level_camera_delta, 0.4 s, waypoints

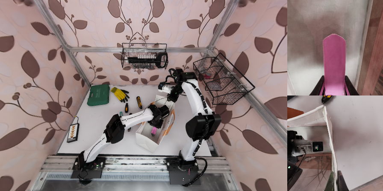R 181 569 424, -21 97 14, 49 -2 87, 4. L 97 761 305, 13 99 2, 88 -11 -46, 29. Camera 798, 0 78 63, 100 0 0

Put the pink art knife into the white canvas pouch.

R498507498497500500496 L497510499498500503471
